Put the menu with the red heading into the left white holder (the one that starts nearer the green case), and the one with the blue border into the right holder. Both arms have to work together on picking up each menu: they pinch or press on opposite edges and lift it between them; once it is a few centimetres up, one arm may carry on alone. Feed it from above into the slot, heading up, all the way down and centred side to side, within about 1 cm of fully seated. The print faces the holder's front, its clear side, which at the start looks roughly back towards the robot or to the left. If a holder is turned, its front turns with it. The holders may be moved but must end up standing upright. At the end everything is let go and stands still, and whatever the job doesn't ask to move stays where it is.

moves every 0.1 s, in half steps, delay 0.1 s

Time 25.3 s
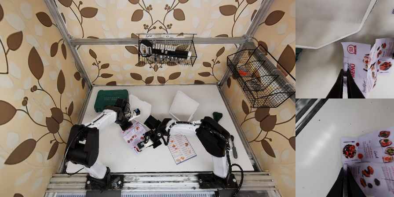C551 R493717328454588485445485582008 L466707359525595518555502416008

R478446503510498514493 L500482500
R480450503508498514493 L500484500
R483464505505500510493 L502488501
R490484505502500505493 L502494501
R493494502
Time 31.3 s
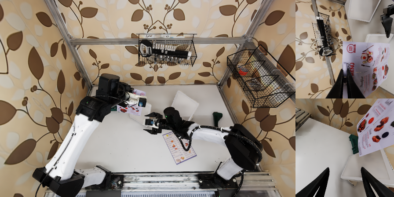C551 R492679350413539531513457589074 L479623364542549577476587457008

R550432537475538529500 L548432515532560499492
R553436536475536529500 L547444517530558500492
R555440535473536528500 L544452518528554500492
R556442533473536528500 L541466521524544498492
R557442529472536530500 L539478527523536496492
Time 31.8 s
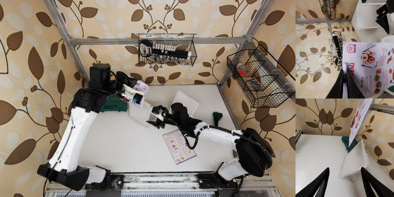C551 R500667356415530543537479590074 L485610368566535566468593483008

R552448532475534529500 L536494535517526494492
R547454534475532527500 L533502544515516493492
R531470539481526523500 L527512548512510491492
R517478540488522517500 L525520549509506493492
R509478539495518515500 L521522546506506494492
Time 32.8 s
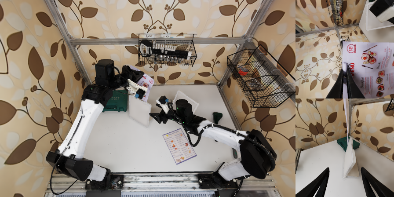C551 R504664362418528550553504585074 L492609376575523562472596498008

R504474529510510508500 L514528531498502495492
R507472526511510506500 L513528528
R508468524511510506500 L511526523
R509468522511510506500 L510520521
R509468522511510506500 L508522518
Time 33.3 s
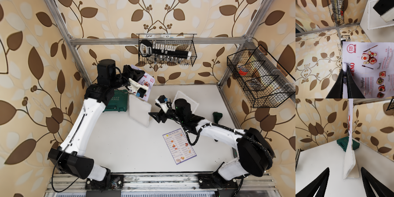C551 R503665363418528550553504585074 L493609378575521562473596500008

R509470522511510506500 L509524516
R508472520511508506500 L509524516
R505478515509506505500 L509524516
R504488508505502504500 L508524514
R501494503 L505516508
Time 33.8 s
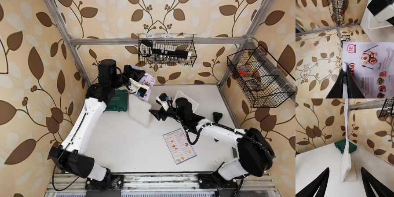C551 R504661366419524554556502583074 L494611380576521562474597499008

L501504503
L501494498
R499502497 L501494498
R499502497 L499496497
hold
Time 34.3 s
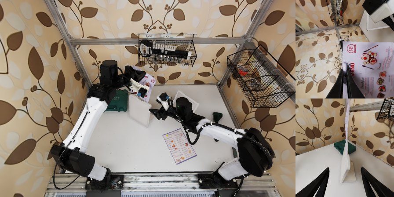C551 R504661366419523555557501582074 L494613381576522561474597497008

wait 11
R500500506502500505500 L502500501
R499500515507498511500 L504502501
R495498526511498517500 L504506501
R493498531513496522500 L506508502
R487500525513496517500 L506510502
R482498515510498514500 L505508504
R482494508507498509500 L503506503
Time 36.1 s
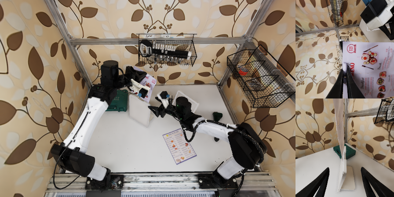C551 R502661372417512555555502583074 L495614380577522560474597498008

R483492506506500506500 L501504504
R487492506504500506500 L501506504
R485490507504500506500 L501506504
R481492506504500506500 L501508504
R478494507 L500508506
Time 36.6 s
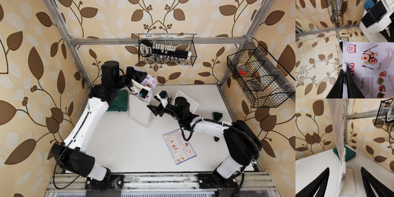C551 R501661374417510555555502583074 L496614380577522560474597498008

R482494504 L500508506
R486494503 L498504506
R491494501 L499502504
R494496500504502501460 L499502504
R494498500502502501460 L499504504
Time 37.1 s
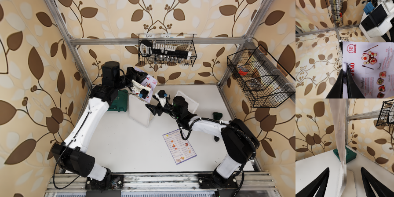C551 R499660374416509554555502584056 L496615381577522560474597498008

R494498500502502501463 L499502504
R496500501502502501483
R499498502502502501491
R501498503
hold
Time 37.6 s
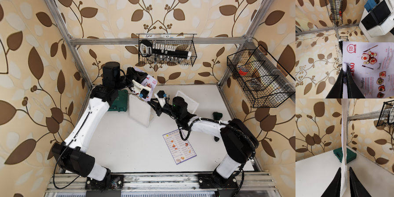C551 R498660374417508555555502583019 L496615381576522561474597498008

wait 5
R497500497 L497498497
R496500494 L496498494
R496502494 L496498494
R498502495 L498502495
L498506499
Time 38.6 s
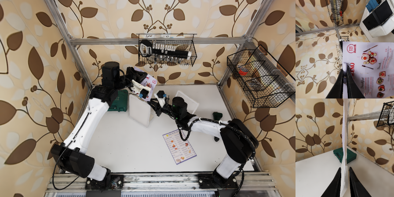C551 R497660374417508555555502583019 L496614380576521561475597499008

L499510502
L499508502
L499508502
L499508502
L499508502
L499506502
hold
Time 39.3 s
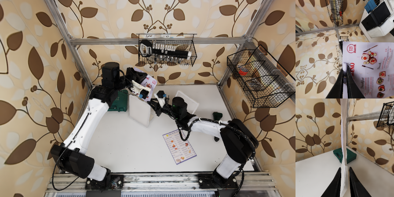C551 R497660374417508555555502583019 L496615380576522561474597498008

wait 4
L499504502
L499506502
L499512502
L499516502
L497516501
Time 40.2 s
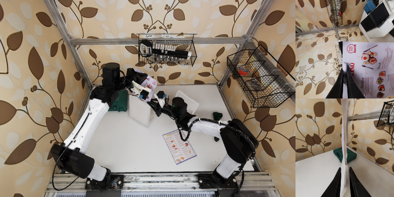C551 R497660374417508555555502583019 L496617380576523560474597497008

L496510499
L494508498
L491508497503500499492
R500498500500500500532 L489510496501500498492
R500498500500500500532 L484512496499498497492
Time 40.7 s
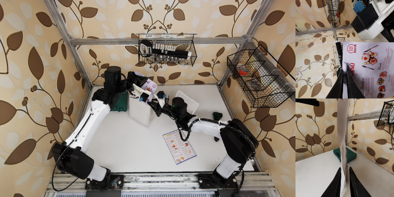C551 R497660374417508555555502583033 L496622381577524560474596495008

R501496498500500500517 L485516499495498496492
R501496498 L484518503493498495492
R514492490 L484522515488498493492
R526488482 L483528524483498494492
R526488482 L488524521485498495492
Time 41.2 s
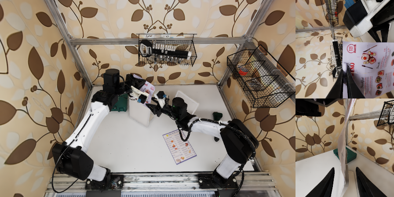C551 R498661373417508555555502583050 L493626381576526559475596490008

R524484485 L490532526484500496492
R521490490 L493532525484500496492
R520498492 L493530525484500496492
R519500494 L494526523484498496492
R516498497 L496518518488500498492
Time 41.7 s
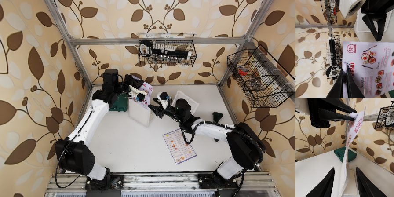C551 R501658369417507555555501583050 L491632385576529558478596481008

R511500498 L495512515491500497492
R509502499 L495512515491500497492
R509502499 L494512517490498498492
R506502500 L495514519488498498492
R506500500 L496510516490500498492
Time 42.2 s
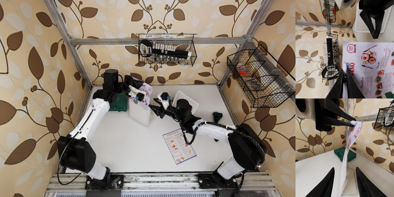C551 R502658369417507555555501583050 L490635387577531556479595477008

R506500500 L495506513494500498492
R504500499 L497500508
L497498508
L499498508
L499498508
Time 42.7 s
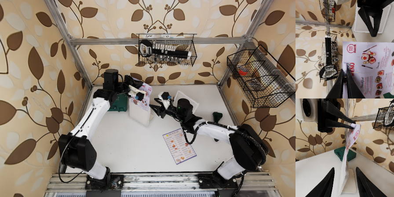C551 R503658369417508555555502583050 L490636387577531556480595475008

L499500508
L499500504
hold
hold
hold
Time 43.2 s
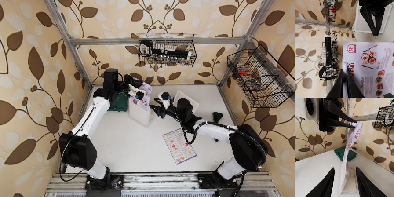C551 R503658369417508555555502584050 L490636388577531556480595475008

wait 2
L496508499497500501492
L493514495496500501492
L488528491490500503492
L486540486488500504492
L487558483479500510492
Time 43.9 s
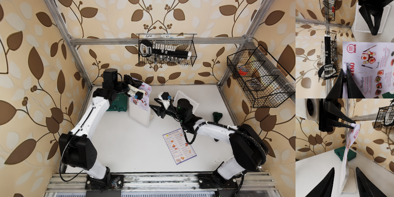C551 R503658369417508555555502584050 L488637388576533555480594472008

L489572479476500515492
L491576478472502518492
L490580481469500521492
L490578486468500524492
L490570488469500527492
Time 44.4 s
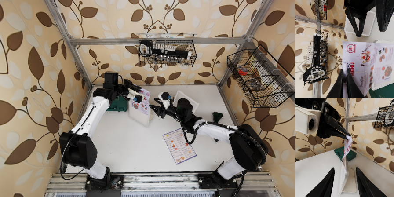C551 R503658369417508555555502584050 L487648385574547548473586456008

L490564486469500527492
L487568483468500529492
L489562483474500525492
L490560481469500527492
L490552481469500527492
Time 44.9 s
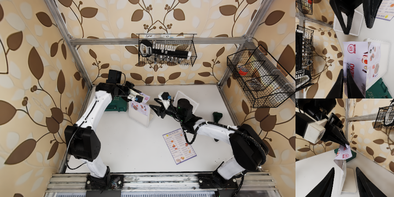C551 R503658369417508555555502584050 L486655385569561540465575444008

L493540485474500525492
L490542481474500525492
L489544479474502525492
L490542481474502525492
L490538481477502522492
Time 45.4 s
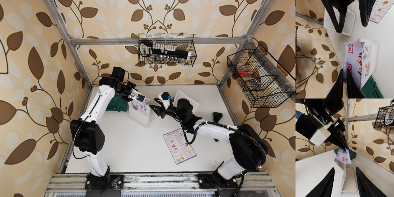C551 R503658369417508555555502584050 L486659385562573530459563434008

L490538481480502520492
L490536481482502519492
L491530484488502515492
L493524485491504512492
L497518486495504509492
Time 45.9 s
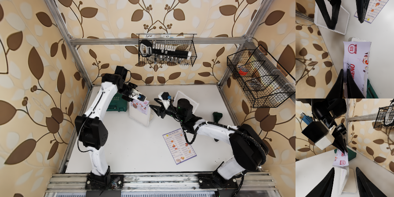C551 R503658369417508555555502583050 L484663384556580523455553428008

L498516487495504507492
L500514489495504507492
L500514489498506506492
L501512492498504506492
L502508494
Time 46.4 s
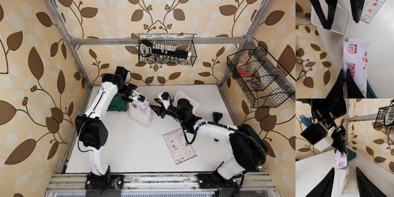C551 R503658369417508555555502583050 L484664383554581522453551428008

L501508496
L499506497
L498504499
L498504499
L498504499
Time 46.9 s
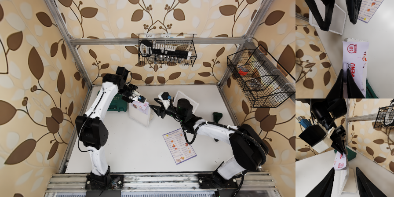C551 R503658369417508555555502583050 L484664382554582521452550428008

hold
hold
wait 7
L501490503506502494492
L503482503514502490492
L508460507526502482492
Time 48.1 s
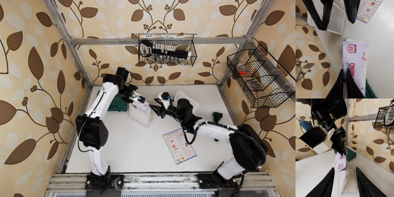C551 R503658369417508555555502583050 L484667382554582520452549428008

L509428510540500472492
L510410512550500467492
L513396517558500464492
L515392523561500461492
L516394525562500459492
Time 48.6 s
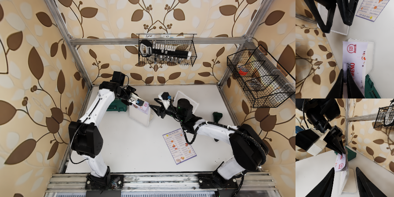C551 R503658369417508555555502583050 L485663382562571533458566438008

L516396525560502458492
L517394523562502459492
L515388523562502459492
L515386518562502459492
L511388517555502465492
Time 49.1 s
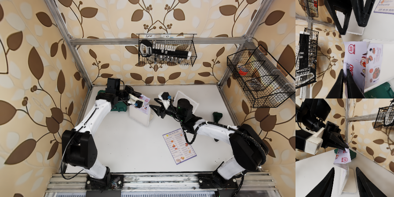C551 R503658369417508555555502583050 L487655385574544551475588460008

L509394512550502469492
L504408506538500478492
L501422498530500483492
L499430496524500487492
L498438493519500490492
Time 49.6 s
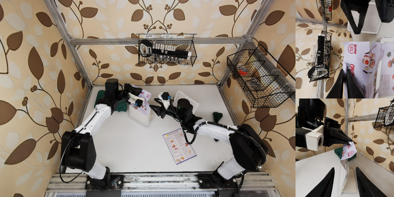C551 R503658369417508555555502583050 L488649388578528556484595475008

L498444493515500493492
L497450490514500492492
L496456492511500493492
L498470495508500496492
L500490500
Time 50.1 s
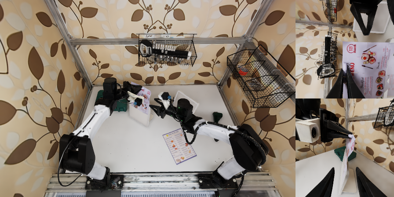C551 R503658369417508555555502583050 L488642387579521558488597481008

hold
L501504504
L501504504
L501504504
L501504503
L501504503
L501504503
L501504504
L501502503
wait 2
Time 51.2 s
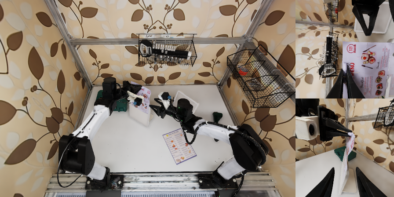C551 R503658369417508555555502583050 L488642387579521558488597481008

hold
L499504504503500497492
L499504504508500496492
L499510502512500491492
L500520500512500490492
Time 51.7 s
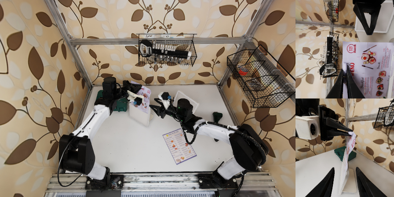C551 R503658369417508555555502583050 L488641387579519558488598483008

L498532495510500491492
L498528495507500492492
L496526494506500496492
L494528494
L493538491
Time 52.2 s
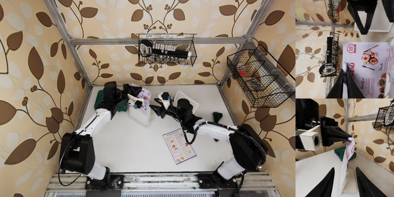C551 R503658369417508555555502583050 L488646387579515559491599487008

L493548489497502501492
L492554486495502502492
L492556486494502504492
L493544489
L494542487494502504492
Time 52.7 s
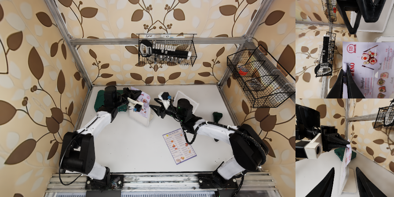C551 R503658369417508555555502583050 L487654386579517559490598484008

L496540488494502504492
L494540487494502504492
L494544487492502505492
L494542487489502507492
L494544487489502507492
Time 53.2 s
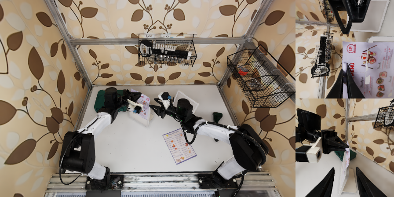C551 R503658369417508555555502583050 L486657385579520559488598482008

L494544487487502506492
L494544487489502507492
L494546487486502508492
L494540487489502507492
L495534490492500505492
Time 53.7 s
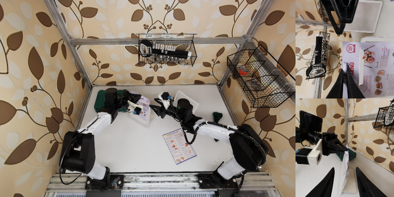C551 R503658369417508555555502583050 L486661384578525557485596478008

L495524492495500502492
L495522492
L496522492
L496520492
L496518494
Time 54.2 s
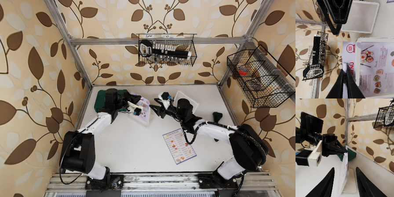C551 R503658369417508555555502583050 L486662384578527557485596476008

L497508497
hold
hold
hold
hold
R504506495499496497477 L500496500500500500514
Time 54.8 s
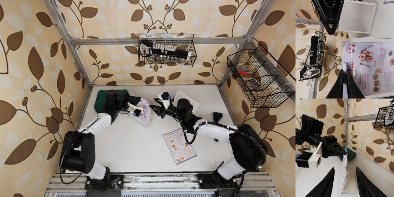C551 R503658369417508555555502583050 L485664383578528556484595475008

R510510489499494496477 L500496500500500500512
R522526474498488487487 L500494500502500501510
R533536457499482480500 L500492500
R540538444498476476500 L499490497
R542540437498472471500 L499488497
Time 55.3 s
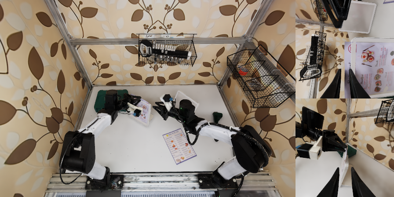C551 R508663366415514551551499586027 L485664383578528556484595475019

R541550434496470469500 L491484484
R542560430495468468500 L482478472
R544566427493468468500 L486482457492500497506
R544568427491468467500 L496490445485500495506
R543566424491466467500 L524518445469500491500
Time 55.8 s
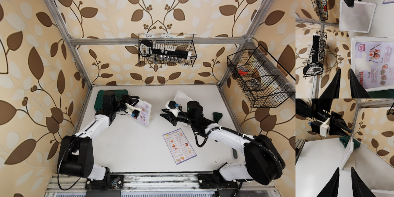C551 R516669358413528540539492592027 L483662380577528558484596475023

R543564422491466467500 L546540449455498490500
R546566421491466467500 L562556452445494488500
R547568417490466469500 L564562453440490489500
R535554434489472477500 L539548469454488492500
R534552431489474477500 L532548469453484494500
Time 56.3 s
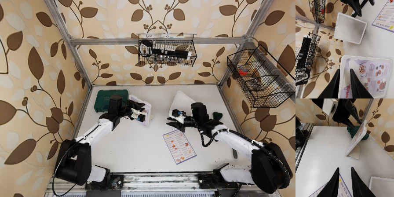C551 R526679347415546525522488597027 L494670369579538548489586451024

R536550430489472477500 L536550466453482496500
R531538439490476481500 L531544469458484498500
R534540436490476481500 L536550460456484499500
R535540432490474479500 L534554459453482500500
R530532441491478484500 L528548465460482500500
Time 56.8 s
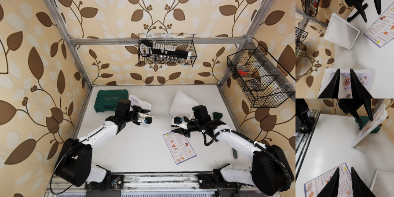C551 R532686341419557516511487599027 L500677364577546545493575434024

R537536435490476481500 L536550466454482503500
R541542430489474479500 L537554473450478503500
R550548422488470474500 L550558486444474507500
R554552417487470472500 L559548502444472507500
R556556416488470470500 L561534518448468509500
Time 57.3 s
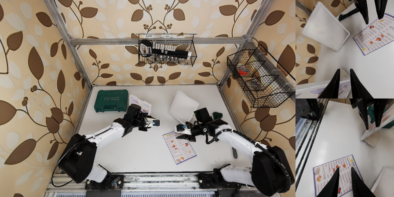C551 R539694332427568504495488599027 L510689357570562534498550413024

R557560412486470467500 L563532519450466509500
R559560413486470467500 L562542510450466514500
R561556414486470467500 L563552502449464518500
R562554416486472467500 L562560495450462520500
R561552416486472467500 L559562490453462523500
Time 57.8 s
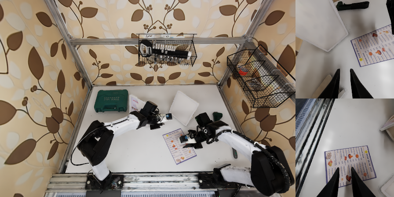C551 R549704322441580493477492597027 L524697359560576525511524403024

R546536432485480476500 L538546490466470517500
R538538437486484480500 L535546487469470521500
R531542443487486484500 L533548484471468521500
R528540446488488487500 L536542490476472519500
R520530458488492491500 L531548486479476518500
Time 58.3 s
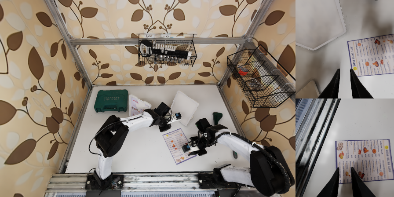C551 R556713314452587486467497594027 L533707357547586519525507403024

R511520470491494495500 L517548487481478517500
R508516473491496497500 L513542494486480514500
R508516471488498498500 L512538496490484511500
R507514470486498497500 L512530496492488510500
R507510470486498497500 L513518498495492507500
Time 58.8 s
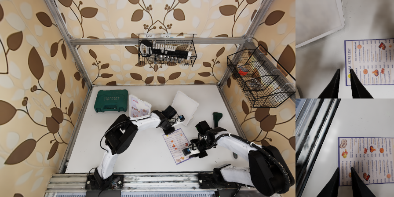C551 R556716314453587487466496594027 L535715355539591515533501406024

R507506470486498497500 L511516500496494505500
R507504470485498499500 L508516501497494503500
R507502469484498498500 L506520502499496504500
R507502469484498498500 L508522503
R505502468485498499500 L509522503
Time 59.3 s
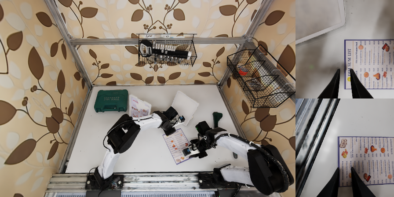C551 R557716314454588487466496594027 L536717354538592514535500406024

R503500474488498498500 L509518503
R501498481492500499500 L508512503
R499496491 L508510503
R497498497 L506508500
R496498501 L506508500
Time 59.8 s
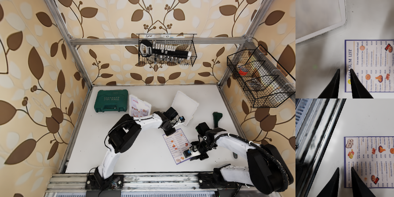C551 R558717310455587481465502594027 L536718355538592514535500406024

R495498502 L506510500
R497498503 L506508500
R497498503 L506502500
L506496502
L505492504
